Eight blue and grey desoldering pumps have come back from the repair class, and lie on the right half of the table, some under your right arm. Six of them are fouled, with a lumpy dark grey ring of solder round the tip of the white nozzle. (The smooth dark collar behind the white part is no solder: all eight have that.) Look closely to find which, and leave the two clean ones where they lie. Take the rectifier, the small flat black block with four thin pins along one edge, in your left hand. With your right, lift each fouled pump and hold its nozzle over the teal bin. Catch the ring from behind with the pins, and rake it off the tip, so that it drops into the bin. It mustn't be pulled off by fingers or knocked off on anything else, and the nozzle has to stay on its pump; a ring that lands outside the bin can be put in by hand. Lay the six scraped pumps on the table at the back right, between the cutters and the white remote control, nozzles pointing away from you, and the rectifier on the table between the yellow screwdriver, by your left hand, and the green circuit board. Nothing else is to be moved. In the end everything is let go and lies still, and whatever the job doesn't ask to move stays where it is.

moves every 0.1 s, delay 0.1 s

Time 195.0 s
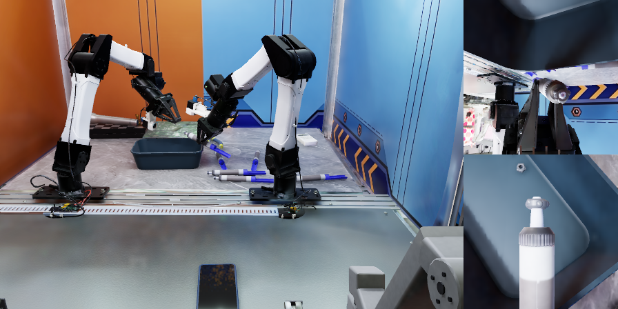C519 R472593558449579532552499585018 L451576564571564469539501592024

R478480506505490508490
R478479507506490508490
R478480506505491508490
R480482505505491507490
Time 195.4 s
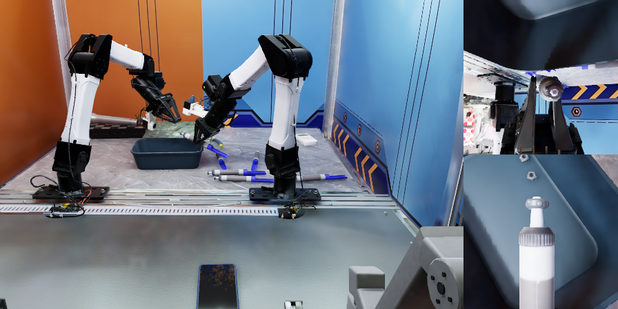C519 R469593559446579530548499588018 L451576564571564469539501592024

R483482504504493507490
R486482503504494506490
R487483503504495506490
R488483503504495506490
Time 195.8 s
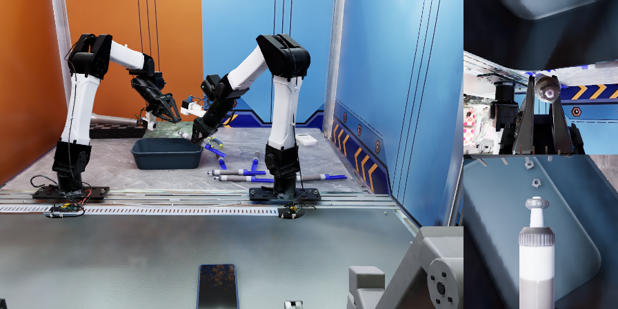C519 R467593559444578529545499589018 L451576564571564469539501592024

R489484503504495506490
R490485503504496505490
R493489502503497504490
R497494501
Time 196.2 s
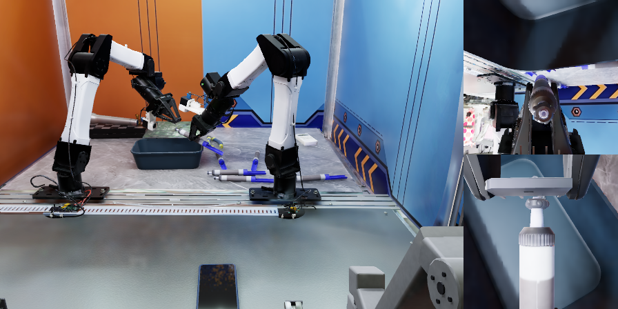C519 R465590560440575529542499591018 L451576564571564469539501592024

R499497500
R500498500
hold
hold
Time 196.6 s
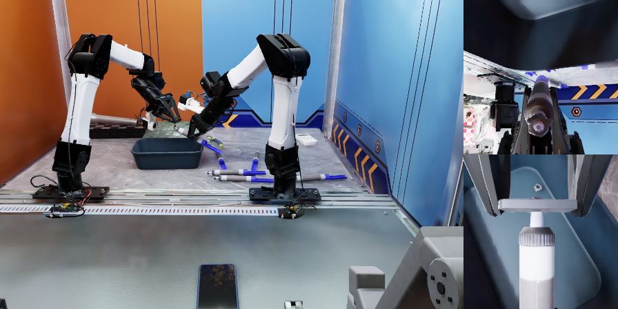C519 R464589560438573528541499591018 L451576564571564469539501592024

hold
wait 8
L500503500
L500506499
L500508499
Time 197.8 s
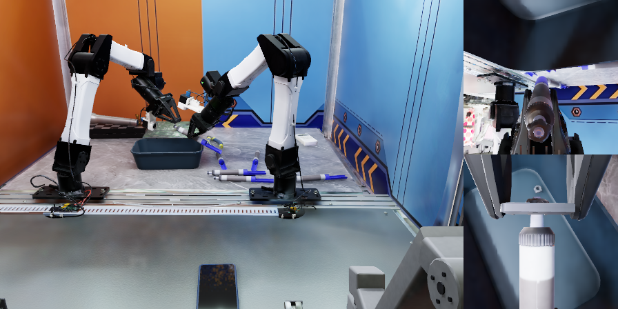C519 R464588560438573529541498591018 L451576564571564469539502592024

L499508501
L499506503
L499505503
L498505503
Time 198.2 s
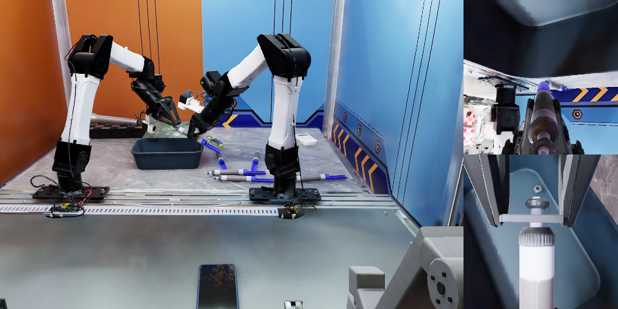C519 R464588560438573529541498591018 L451578563571564469539502592024

L498504502
L498504502
L498503502
L498503502
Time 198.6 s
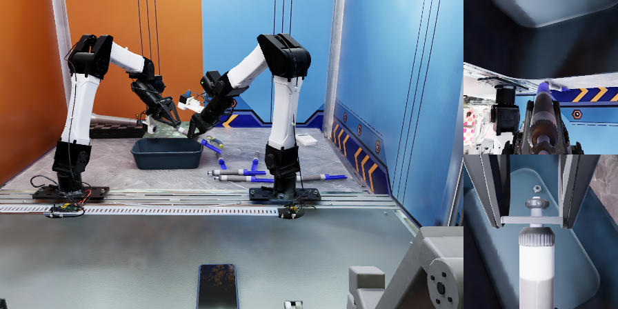C519 R464588560438573529541498591018 L451579563571563469539502592024

L498503502
L498503502
L498503502
L498503502
L498503502
L498502502
L498502501
L498502501
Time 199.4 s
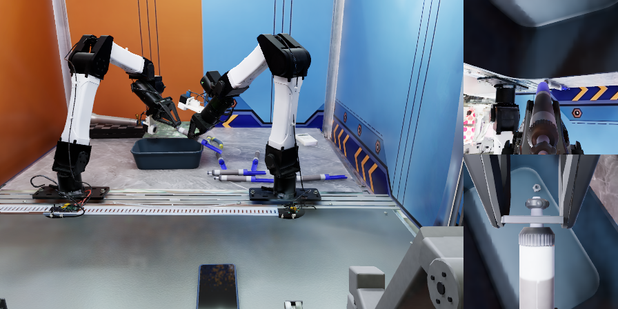C519 R464588560439574529541498591018 L451579563571563469539501592024

L498502501
L498502501
L499502501
L499501500
hold
L499502500
L499503501
L497502502
L495501503
L492500504
L492497504
L488496505
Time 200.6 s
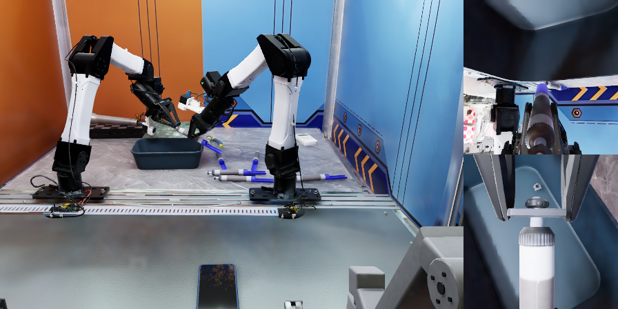C519 R464589560439574529541498591018 L451580564572562468539501592024

L485495507
L483493509
R502502498 L483490509502500503490
R504504498498501498490 L481489510503499504490
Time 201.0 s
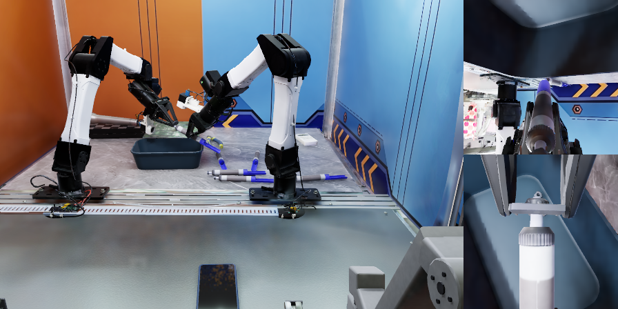C519 R462587561437571530540497592018 L448578565572561467540502592024

R506506496497501497490 L479488511503499505490
R508508495496501495490 L478489511504499506490
R510511494494501494490 L477489512504499506490
R512513492493502493490 L475490512504499507490
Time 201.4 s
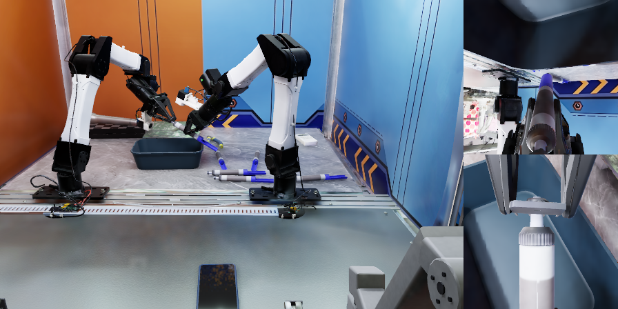C519 R460585562434568532539495592018 L447575566572560467540502592024

R513516491493502492490 L473490513504498508490
R515519490492502491490 L472491514505498509490
R517522489491502491490 L470491514505498509490
R519525488490503490490 L469491516506498509490
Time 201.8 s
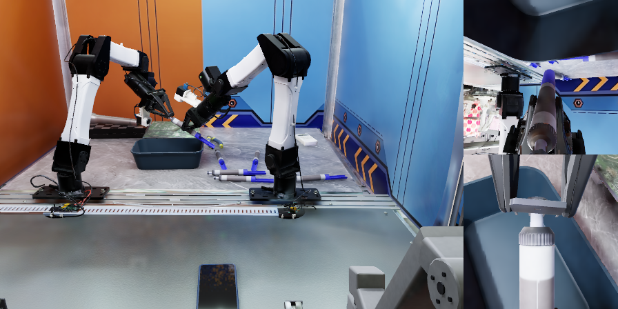C519 R458582563431564533539494592018 L445571567572561466541503591024

R521528487489503489490 L467492516506498510490
R522530485488503488490 L469496515506498510490
R516521491492503491490 L484494506503499505490
R508509497497502496490 L501493495
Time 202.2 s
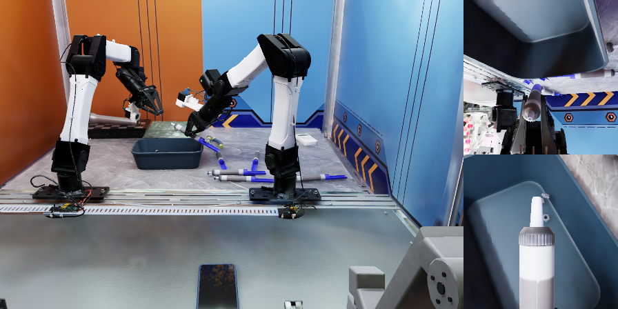C519 R462587560436572529539498592018 L434571573567569473536501593024

R503503501 L508491493500503499490
R500500502 L509490494500503498490
R499498503 L509489494500502497490
R498498502 L508490496500502497490
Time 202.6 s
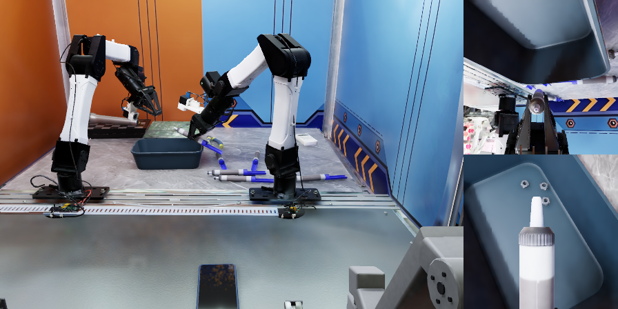C519 R464589559439575528541499591018 L434571572565571472538502593024

R498498502 L506492497
R497498502 L504493499
R497497502 L503495498
R498498501 L502497498
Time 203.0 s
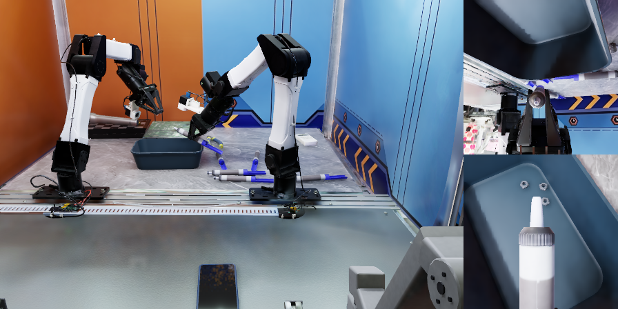C519 R464589559439574528541499591018 L435570572565570472539501592024

R498498501 L501498498
L500498498
L500499498
L499499498
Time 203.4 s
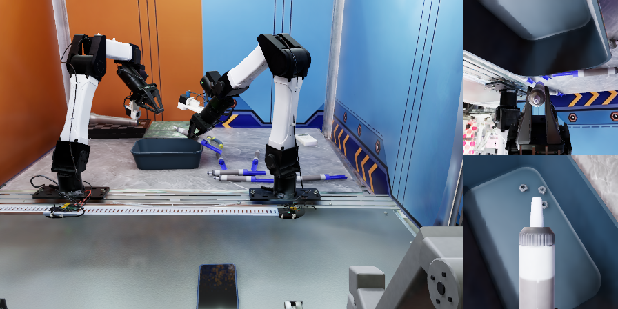C519 R464589560439574529541498591018 L435569572567569472539500592024

L499500498
L499500498
L499500498
L499500498
L499500498
L499500498
L499500498
L499499498
L499500498
L499499498
R513500504499504498490 L499500498
R527501508498510497490 L499500498
R537502516498514496490 L499500498
R541503522498516495490 L499500498
R540508524497516494490 L500500498
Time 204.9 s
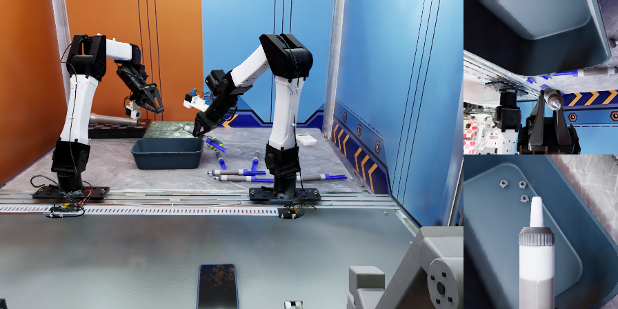C519 R470588564442574534549498587018 L435569572567569472539500592024

R538511525495515494490 L500500498
R535511528495515494490 L499500498
R533510531495515494490 L499500498
R532509532496515494490 L499500498
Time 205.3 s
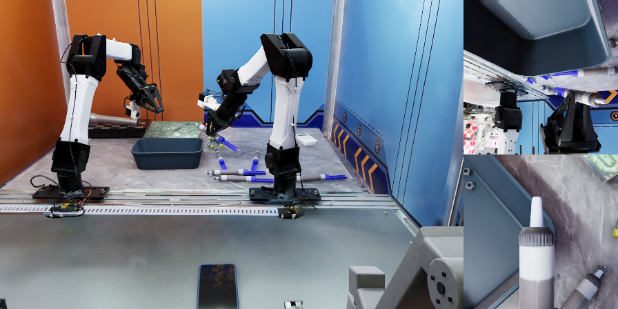C519 R481589573451577540562499578018 L435569572567569472539500592024

R533508531496515494490 L499499498
R534508531495515495490 L499500498
R534509531495515495490 L500500498
R534509530494515495490 L500500498
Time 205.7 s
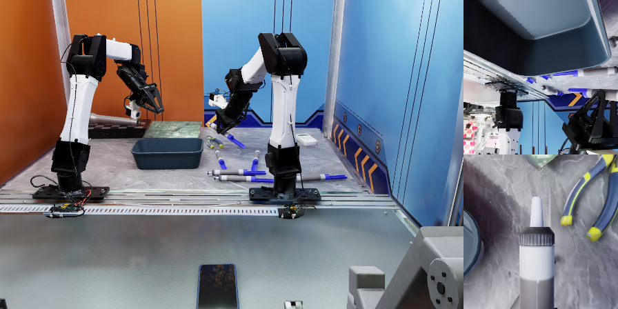C519 R490591584460580545573499568018 L435569572567569472539500592024

R534510529494515495490 L499499498
R534510529494515495490 L499499498
R534510529494516495490 L499500498
R534511528494516495490 L500499497
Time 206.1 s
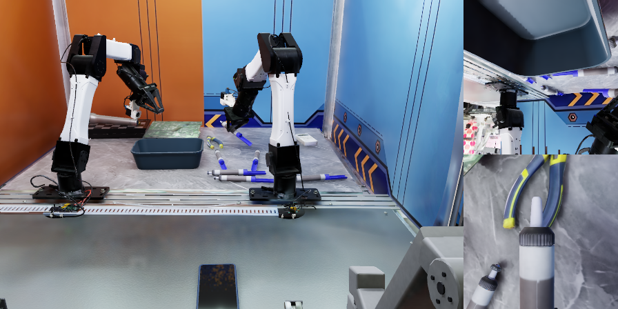C519 R500592594469583547583499556018 L435569572567569472539500592024

R535511528493516496490 L499500498
R535511527493516496490 L499499498
R536511528493516496490 L499500498
R536512526492516496490 L510501493497500496490
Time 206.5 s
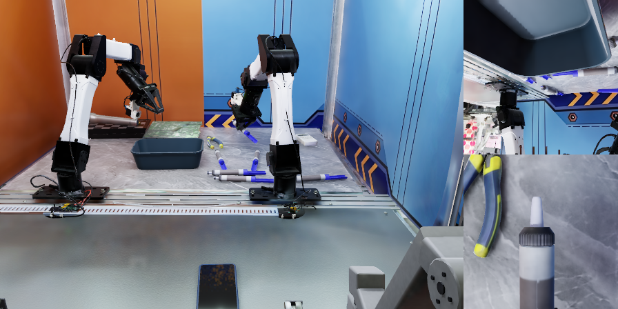C519 R509594605478585548590499543018 L435569572567569472539500592024

R535512526492516496490 L521503488495500492490
R535513525491516497490 L533507483496499492490
R535513523491516497490 L541509483499499494490
R526512513492512497490 L534503497506498494490
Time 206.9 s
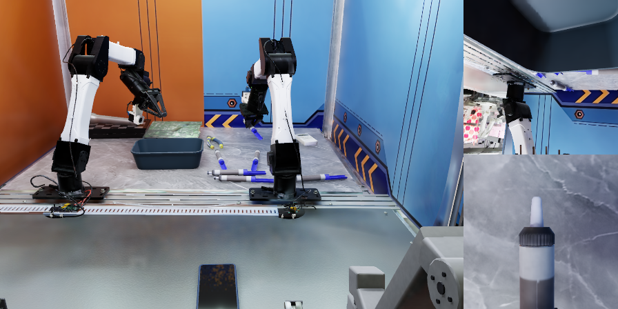C519 R519595616487587548596499529018 L440572565566564462540512591024

R527513512492512497490 L534501510513497492490
R528514514491512497490 L534503515516496491490
R533515522491514498490 L529505517515496492490
R537517523491516498490 L525502519516497492490
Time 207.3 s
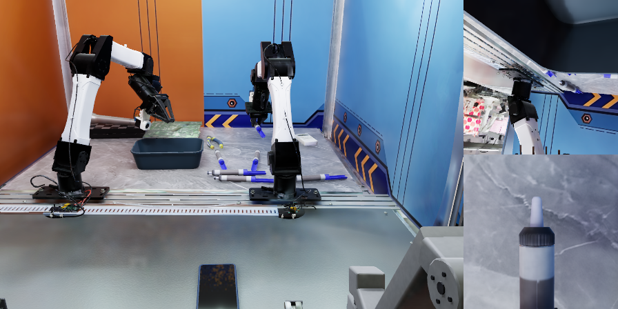C519 R525596624492588546598500518018 L447575558565564459540517590024

R528517509491512498490 L519498523516497491490
R521524502491510498490 L512497524516497491490
R515528499492507498490 L509497524515498491490
R514530503493507498490 L508497524515498491490
